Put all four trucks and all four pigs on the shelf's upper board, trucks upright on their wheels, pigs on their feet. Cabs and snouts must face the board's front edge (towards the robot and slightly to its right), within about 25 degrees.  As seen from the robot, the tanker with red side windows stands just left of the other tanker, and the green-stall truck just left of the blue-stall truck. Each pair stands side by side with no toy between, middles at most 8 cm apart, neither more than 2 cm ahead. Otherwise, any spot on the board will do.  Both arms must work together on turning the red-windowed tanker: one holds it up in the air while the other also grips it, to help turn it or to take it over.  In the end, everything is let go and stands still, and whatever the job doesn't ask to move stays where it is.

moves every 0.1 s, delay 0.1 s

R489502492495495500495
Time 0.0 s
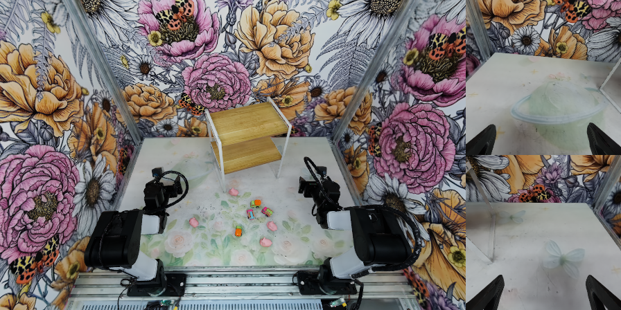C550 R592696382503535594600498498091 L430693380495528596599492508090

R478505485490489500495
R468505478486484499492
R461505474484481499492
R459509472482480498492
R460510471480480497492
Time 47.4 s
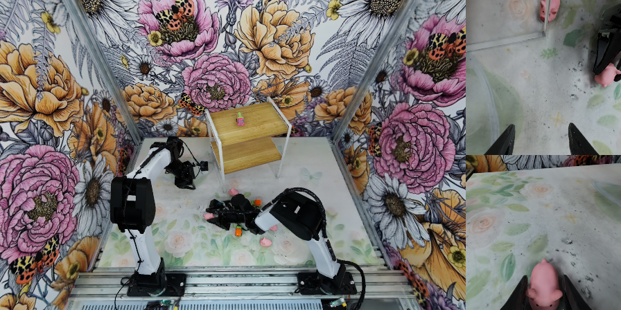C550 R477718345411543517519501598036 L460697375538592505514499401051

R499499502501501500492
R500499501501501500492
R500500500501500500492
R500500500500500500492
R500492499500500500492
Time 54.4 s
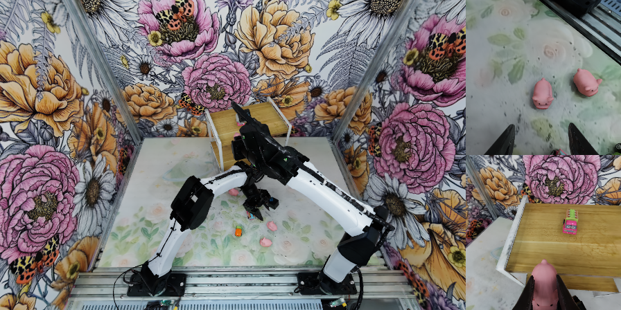C550 R508627377468542585594500535023 L539706342552574457435502424051

L506504495495502498500
L505504496496502498500
L504502497
L502500498
hold
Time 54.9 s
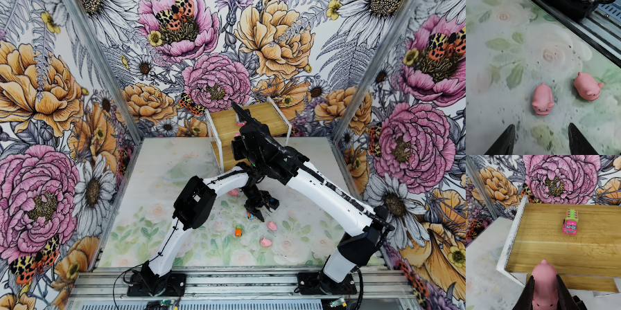C550 R508627377468542585594500535023 L540707341553571453433500425051

hold
hold
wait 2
R495501514 L505510496
R489500528 L511519492500501501500
R487503533 L512522491
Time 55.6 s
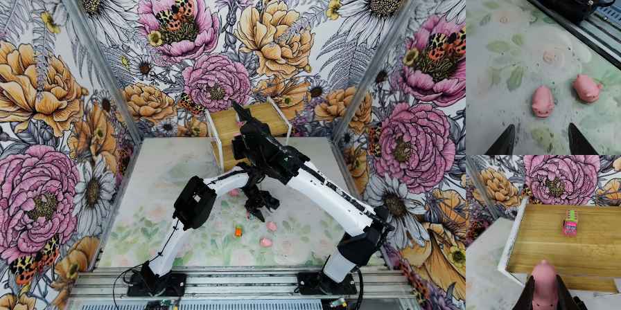C550 R508623378467540586594503535023 L542708340553571453433501426051

R483517540498500496500 L511524491
R481528542497499494500 L509520495
R480526544497498495500 L507518497
R482527543497498495500 L505518497
R483527541497499495500 L503519496
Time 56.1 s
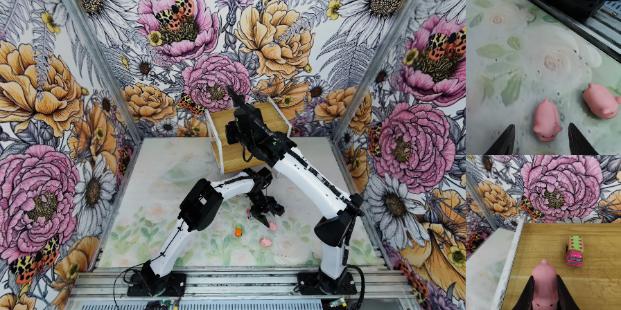C550 R502624394467539586594504534023 L547714337552571452431502427051

R485528533498498495500 L502517495
R487531527497498495500 L501514496
R492532519497498494500 L499511498500499502495
R493527516498499496500 L498510499500499502495
R494524513498499496500 L497510499499499502492
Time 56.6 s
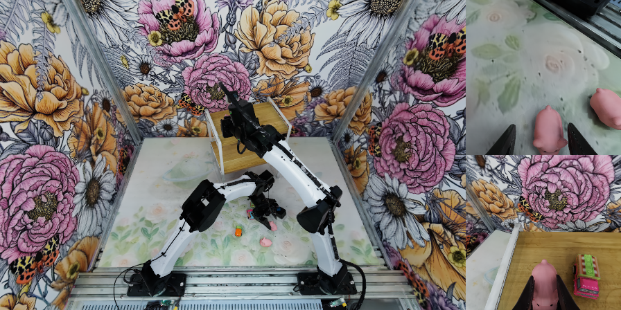C550 R499628402467540586594503534023 L548716336552570452431502427047

R494524512498499496500 L497509499499499502492
R494523512498499496500 L497508499499499502492
R495522512499499497500 L497506499500498502492
R495520511499500497500 L497505499500499502492
R496519510499500497500 L498504500500499501492
